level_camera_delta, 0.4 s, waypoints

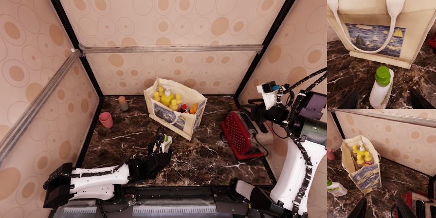R 347 442 393, -45 40 80, 87 -2 49, 46. L 0 686 337, 30 35 89, 95 0 -32, 77. Camera 881, 0 77 64, 100 0 0

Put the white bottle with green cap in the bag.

R506505493498499502501 L499500500501499499501
